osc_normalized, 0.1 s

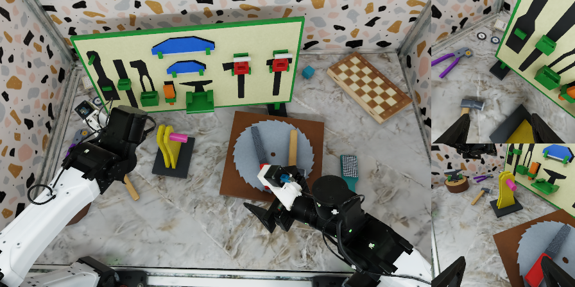R 196 -72 202, 48 76 -43, 84 -54 -1, 87. L 340 270 197, 67 38 -64, 64 -74 23, 67. Camera -13 -21 860, 44 7 -90, 3 -100 -6

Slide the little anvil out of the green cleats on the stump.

[0.000, 0.000, 0.000, 0.000, 0.000, 0.000, -0.89, -0.100, 0.093, -0.022, 0.014, 0.003, 0.114, -0.61]
